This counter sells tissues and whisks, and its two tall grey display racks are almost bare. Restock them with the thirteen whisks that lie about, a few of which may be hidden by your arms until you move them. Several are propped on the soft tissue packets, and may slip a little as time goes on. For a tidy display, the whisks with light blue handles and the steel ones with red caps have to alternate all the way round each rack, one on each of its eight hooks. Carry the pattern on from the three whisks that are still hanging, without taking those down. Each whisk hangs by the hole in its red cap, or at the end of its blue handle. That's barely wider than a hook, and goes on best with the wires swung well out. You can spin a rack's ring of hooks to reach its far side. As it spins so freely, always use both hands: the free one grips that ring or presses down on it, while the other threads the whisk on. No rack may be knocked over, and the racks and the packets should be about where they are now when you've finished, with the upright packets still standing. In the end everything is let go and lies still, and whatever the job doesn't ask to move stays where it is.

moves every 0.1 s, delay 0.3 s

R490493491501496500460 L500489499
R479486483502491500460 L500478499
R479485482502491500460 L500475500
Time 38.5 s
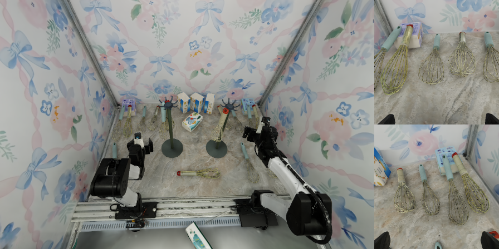C553 R598681376515544589598507480094 L434705372486531594599507512093

R474483479502489500471 L500473507499501500500
R472488477500488500480 L500482511494502500500
R468487473499486500494 L500482513492502500500
R475489478499488500500 L500486509494502500500
R474487479499488500500 L500490512492503500460
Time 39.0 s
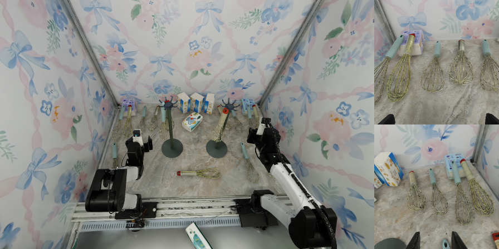C553 R592675370507540591599508489029 L435698372487530594599507512093

R472484480500487500500 L500493516490504500460
R466477477502485500500 L500487523490504500466
R474476481503488500500 L500491519492504500486
R474475482503489500500 L501501519489505500493
R472476482502488500500 L502508522487505500500
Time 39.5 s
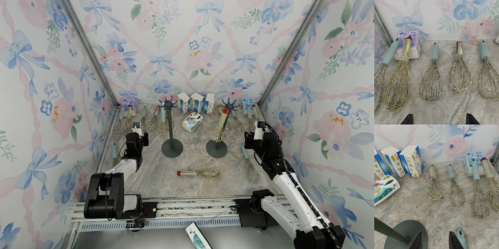C553 R581671361491540591599509505026 L435691379489537592599506509051

R467474479502486500500 L502506529486506500500
R476478483502489500500 L502502523490505500500
R477477485503490500500 L504502521491505500500
R475476485503489500500 L507504522490505501500
R468471484504486500500 L510503528489506501500
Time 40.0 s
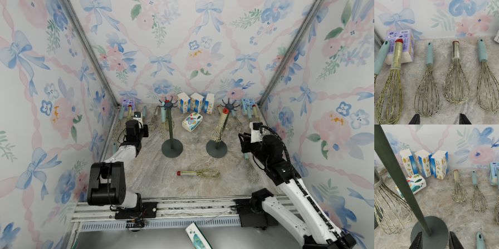C553 R569662354473536589596510525026 L435689390494548588600506503041

R477475488503490500500 L510502522491505500500
R476475492503490500500 L513503520490505500500
R473477493503489499500 L517505520489506500500
R466472492504486499500 L520504527488507500500
R476477494504490500500 L515504518491506500500
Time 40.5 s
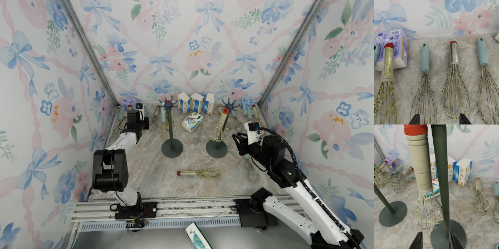C553 R558654348458532585591510541026 L436689399497556583600506499041

R476475497504489501500 L517505516491505500500
R472473498504487501500 L519506516490505500500
R463466499505484501500 L524504524489506500500
R471473498505487501500 L518504516491505500500
R472473501505487502500 L517506513491504500500
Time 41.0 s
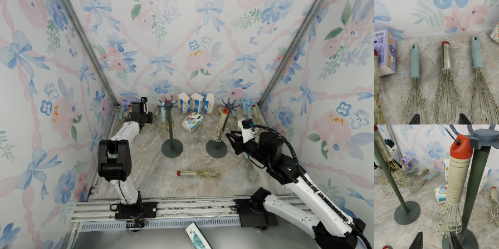C553 R548647346446531578584508554026 L441690410502565576600505493041

R470472505505486502500 L518508512489504500500
R464462508507483504500 L523507520489504500500
R471465506507486504500 L520507514491504499500
R471470508506486503500 L519512510491504499500
R470468509506485503500 L518516510490503499500
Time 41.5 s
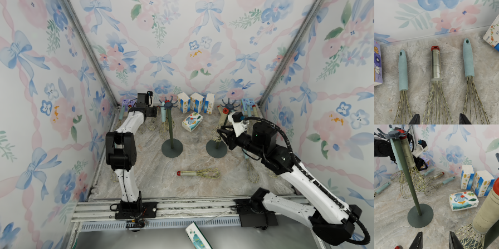C553 R536640347434531569574507567026 L448689420506571570599504488041

R466461513507483504500 L521516518490503499500
R474469511507487503500 L518515513492502499500
R474472510506486503500 L518519508492502499500
R472471511506485503500 L517522505492502499500
R467466515507484503500 L516523511494501499500
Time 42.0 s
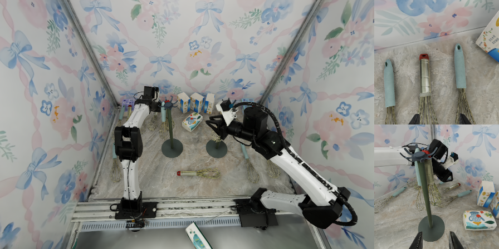C553 R524632352423529558562507579026 L454691428508575565599503484041

R474475511505487502500 L513521508495501499500
R474483509504489501500 L512522506495501499500
R475488508503490501500 L511520505496500499500
R474488509503491501500 L511517507
R476492508502492501500 L510517506
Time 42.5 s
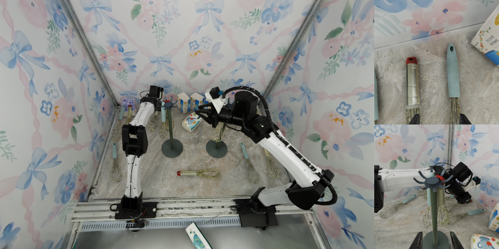C553 R511623359414524544546504589026 L460699433510579560598502481041

R481493505502494500500 L508515505
R483494501502495500500 L506512505
R485496499502496500500 L505511504
R487499499 L505509505
R488500500 L506508505
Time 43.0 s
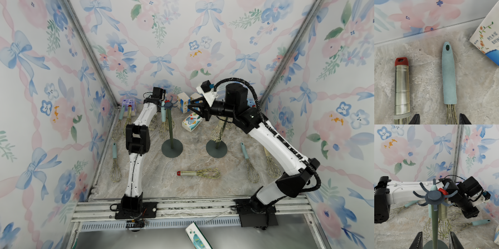C553 R503621364411523539540503592026 L463704435511581558598501480041

R488499502 L506508506
R488497502 L506508506
R488496502 L505507506
R491495502 L504505506
R494493501502500502500 L504503505
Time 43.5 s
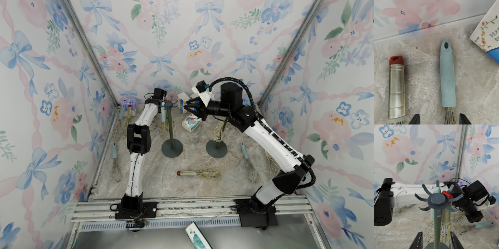C553 R499623364410524536537503593026 L464707436511582557598500480041

R496491501503501502500 L504502505
R496491501503501502500 L504501505
R496491501503500502500 L503502505
R497492501502500502500 L503502504
R497493501 L503502504
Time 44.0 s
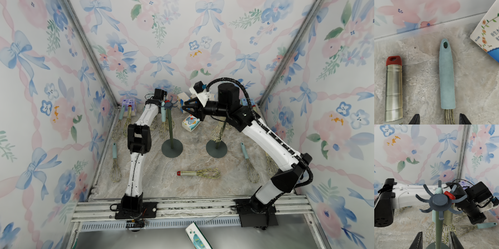C553 R497624364409524535536503593026 L464709436511582557598500480041

R498496501 L502501502
hold
hold
hold
hold
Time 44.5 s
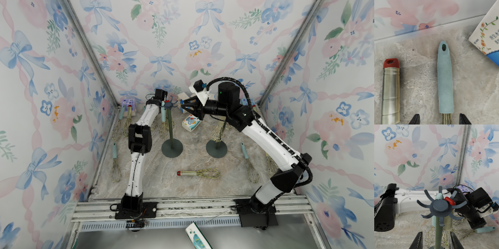C553 R496621364409522535536501593026 L465709437512581557598500480041

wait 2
R492502504 L501505505500499496500
R485504508500499500500 L504511510501499491500
R483509510499498499500 L508520517502498485500
R486514509498499498500 L511527519501498480500
R493511505 L506520515501498483500
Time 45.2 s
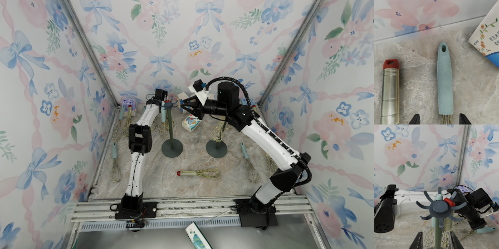C553 R495621365409521535536501593026 L466709438512580558598499481041

R496508503499500499500 L504515515501498485500
R497506502499499499500 L504508515502498487500
R497508502 L505505515503499489500
R496511504498500498500 L504510511502500492500
R496512504 L502512507500500494500
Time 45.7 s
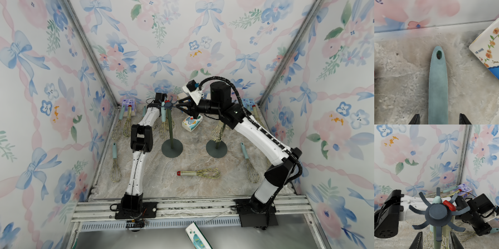C553 R491625368409524534536503593026 L468719443523577559597483485041

R496512504498500498500 L501510507500500496500
R497509503 L500506506500500497500
R498506501 L499505504
R499504500 L500507502
L500510502
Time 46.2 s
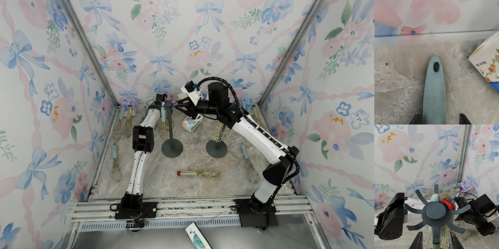C553 R489628369409526534536504593026 L470722447527574561596477485041

L500513501
L500512498497501499500
L499510496497501499500
L499506495497501499500
L499505496497501499500
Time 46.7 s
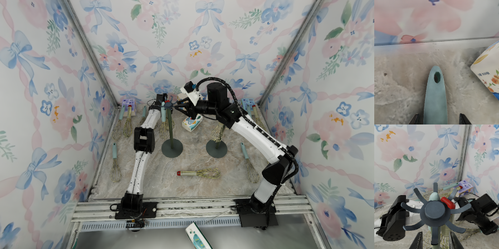C553 R489629370410526533536504593026 L471724450527572564596476485041

L499505496497501499500
L499505496497501499500
L499505496
L499505497
L498504498
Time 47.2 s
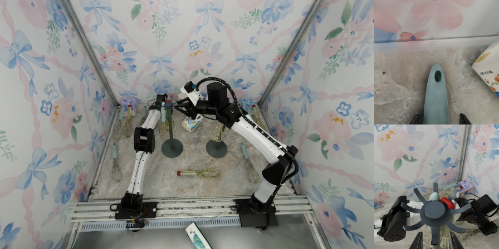C553 R489629370410526533536504593026 L471724450528572563596476485041

L498503499
L498502500
L498501500
hold
hold
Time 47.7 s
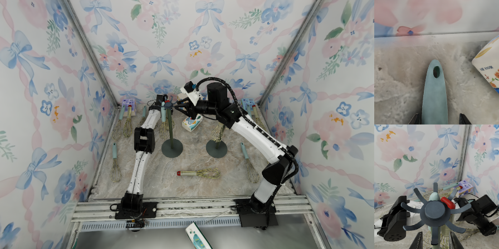C553 R489629370410526533536504593026 L471725449529573561596475485041

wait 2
R500501500500500500474 L500500500500500500460
R500501500500500500474 L500500500500500500460
R500500500500500500490 L500500500500500500478
R500500500500500500495 L500500500500500500477
R500500500500500500495 L500500500500500500477
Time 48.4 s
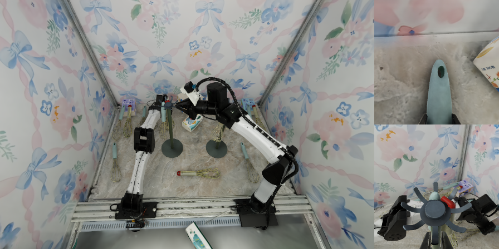C553 R489630370409527533535504593008 L471726449529574561596475485024

R500500500500500500495
L499485501503500500490
L499470502505500499490
L499468502505500499490
L493456496504500500490
L487445490503500500490
L482433484503500500490
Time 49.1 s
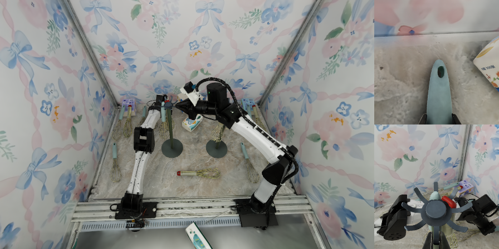C553 R489630370409527533535504593006 L471726449529573562596474485024

L486433491506501500490
L488429491507502499490
L490430488507503499490
L490434480505503500490
L492441484505503500490
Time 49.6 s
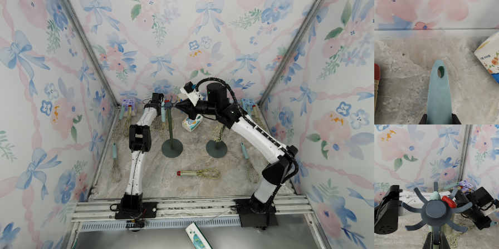C553 R489630370409527533535504593006 L465717444528575560596474488024

L493436485507503499490
L494435484508503498490
L493433478507503498490
L495438483508503499490
L497434484510503498490
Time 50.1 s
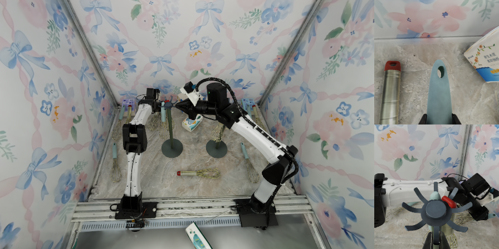C553 R489630370409527533535504593006 L461704439529575560596473488024

L499435482510504497490
L499434478510504497490
L500439483510504497490
L499437481511504497490
L500437479512504497490
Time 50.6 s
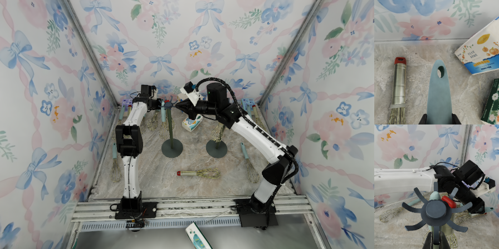C553 R489630370409527533535504593006 L458691432531572562595471486024

L499435474512504497490
L501440480512503498490
L501436479513504497490
L501438476513504497490
L500438471513504497490
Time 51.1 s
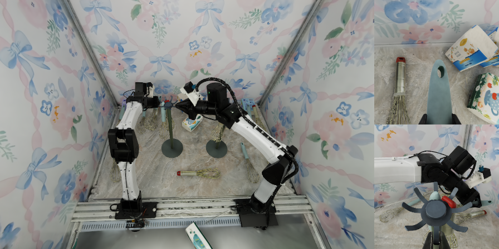C553 R489630370409527533535504593006 L456678425534568565593468484024

L500443476513503497490
L501441475514504497490
L502442472514504497490
L501441467514504497490
L502446473513504497490
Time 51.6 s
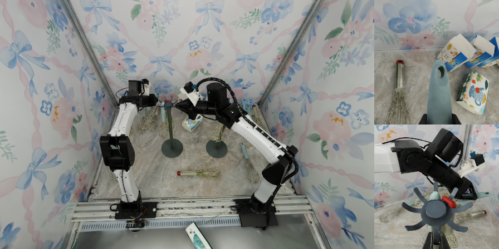C553 R489630370409527533535504593006 L455664416537562569592467480024

L502444471514504497490
L503447468514504497490
L502449461513504497490
L503452469513504498490
L503450467514504498490
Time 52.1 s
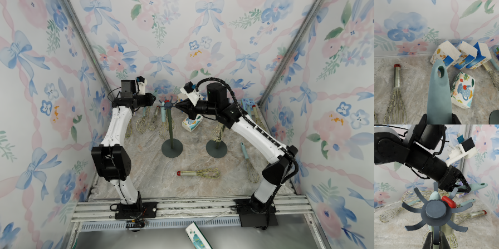C553 R489630370409527533535504593006 L455653408540556573591465476024

L504453464514504497490
L504456457514504497490
L504457465513504498490
L505455464515504498490
L505458462515504498490
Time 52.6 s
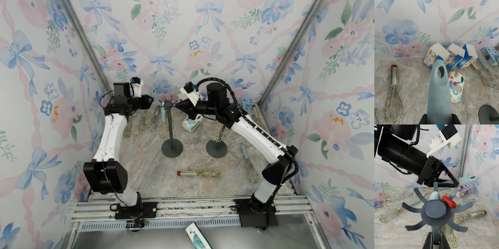C553 R489630370409527533535504593006 L455644396544550575589465472024

L504463455514504497490
L504463463513504498490
L506462462514505498490
L507467459514505498490
L507471453514505498490
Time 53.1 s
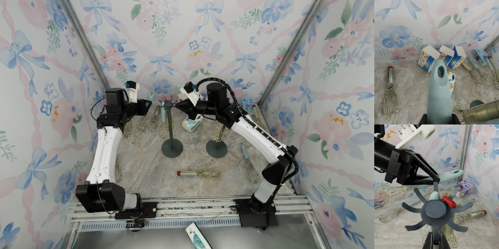C553 R489630370409527533535504593006 L455637383546543578588465467024

L507471460513504498490
L508470460515505499490
L508475458514505499490
L508480452514505499490
L508478460513504499490
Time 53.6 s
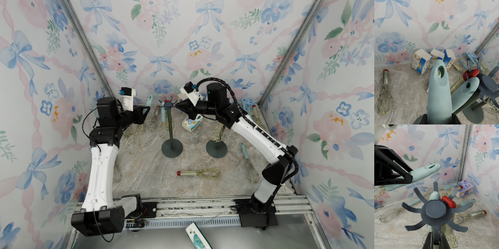C553 R489630370409527533535504593006 L457629367550533580586467460024

L513480464514505499490
L516485471513505499490
L518492473511505499490
L517489475512504499490
L511484482512502500490
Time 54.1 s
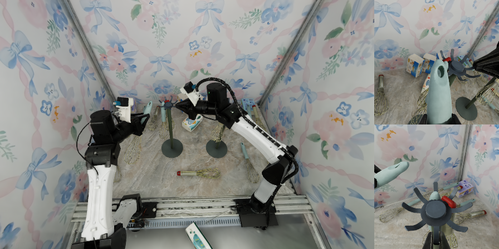C553 R489630370409527533535504593006 L459627353553524581584470455024

L508484492510500500490
L507486499509499500490
L507489502507499500490
L506491503507499500490
L505489504507499500490
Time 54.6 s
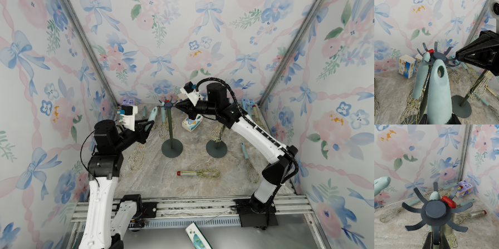C553 R489630370409527533535504593006 L464629347557520580581471449024

L505489503507499500490
L505488502507499500490
L504487500508499500490
L502486498508499499490
L501485497507499499490
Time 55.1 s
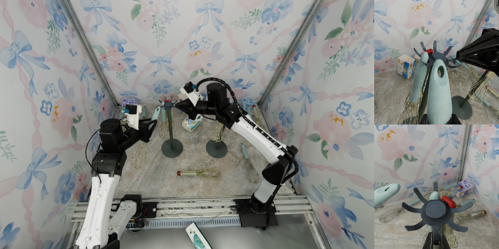C553 R489630370409527533535504593006 L467630350557521580581472449024

L501485496507500499490
L501484496507500500490
L502484495507500500490
L501485495507500500490
L501487495506500500490
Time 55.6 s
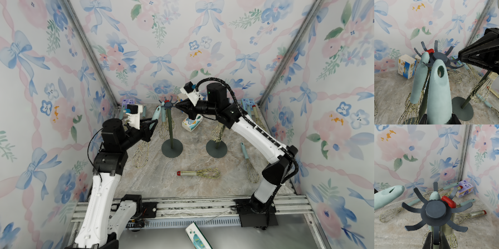C553 R489630370409527533535504593006 L467631351556521580582472450024

L500491497504500500490
L500496499
hold
hold
hold
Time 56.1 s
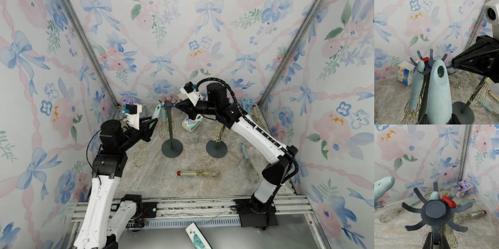C553 R489630370409527533535504593006 L468627350556515581582475448024

L506502500499502500490
L512504499498505500490
L511506501497504500490
L506507504497502500490
L503507505497501500490
L502508506497501500490
L503509506497501500490
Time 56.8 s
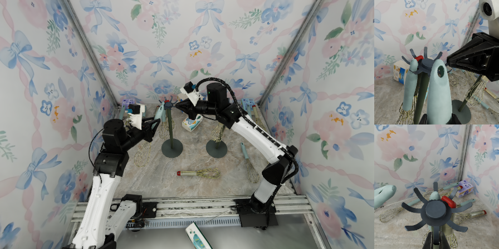C553 R489630370409527533535504593006 L470628350559517579580474445024

L503509506496501500490
L503508505497501500490
L503509505497501500490
L503509505497501500490
L502509505496500500490
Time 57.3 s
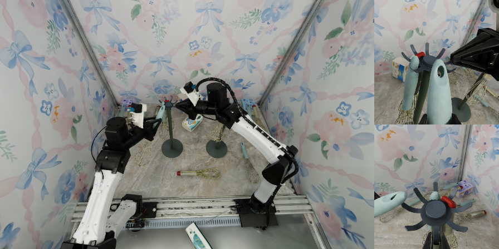C553 R489630370409527533535504593006 L471631352560520578580473446024

L501508503497500500490
L501506502
L500504500
L500504500
L500504500
